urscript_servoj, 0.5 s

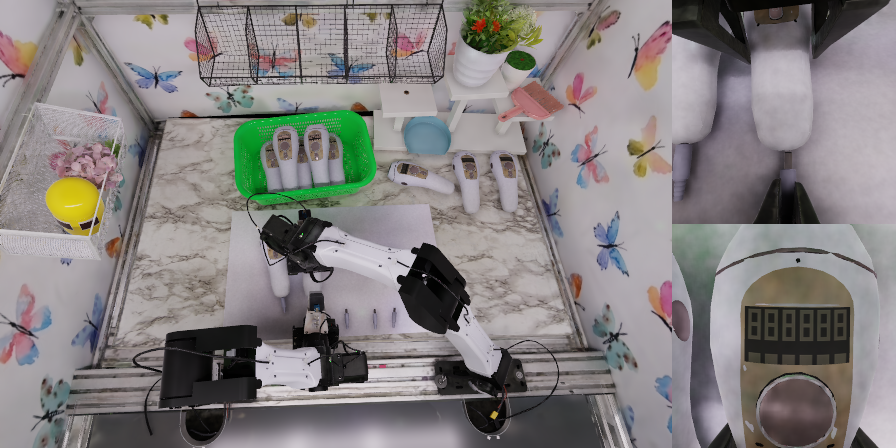R joints 58 132 108 -59 12 53, 276 80 37, 23 1 -97, 8 -100 1, 57. L joints -86 103 41 -29 -56 -86, 152 71 21, 83 5 -56, 1 -100 -8, 9. Camera -39 40 894, 44 -3 -90, -3 -100 2
servoj([1.0203, 2.2981, 1.8908, -1.0326, 0.2066, 0.9216]) # right
rq_move(104) # right
servoj([-1.5083, 1.7937, 0.7115, -0.5028, -0.9748, -1.4969]) # left
rq_move(230) # left

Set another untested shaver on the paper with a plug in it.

rq_move(211) # right
servoj([-1.4800, 1.7947, 0.7095, -0.4957, -0.9591, -1.4804]) # left
rq_move(255) # left
